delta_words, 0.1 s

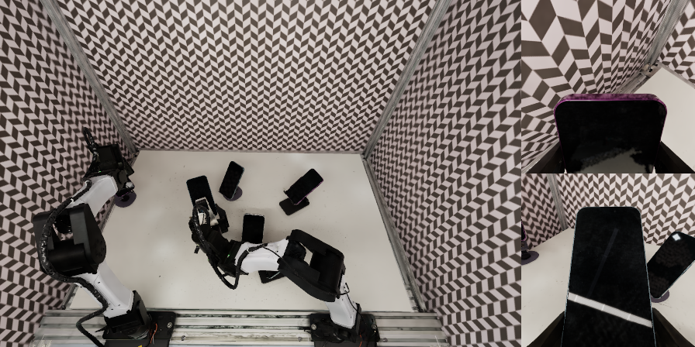R -177 713 410, -35 23 91, 93 -2 37, 71. L -547 694 564, -60 58 56, 69 1 72, 71. Camera 869, 1 78 63, 100 -1 0

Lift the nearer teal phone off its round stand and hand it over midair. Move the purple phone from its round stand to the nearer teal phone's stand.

R right 29 up 51 near 11 tipaway 1 cw 1 tipleft 3 close 11 L right 46 up 18 near 17 cw 4 tipright 1 close 11
